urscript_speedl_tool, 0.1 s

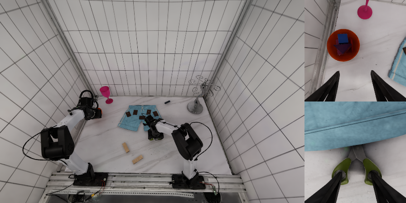R 20 866 413, -1 99 16, 100 0 6, 65. L -451 768 546, -9 87 48, 98 0 17, 68. Camera 880, 0 74 67, 100 1 0

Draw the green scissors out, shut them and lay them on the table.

speedl(in_tool([-0.024, -0.003, -0.005, -0.02, -0.04, 0.01]), a=5) # right
rq_move(75) # right
speedl(in_tool([-0.002, 0.007, -0.005, 0.00, 0.00, 0.00]), a=5) # left
rq_move(68) # left
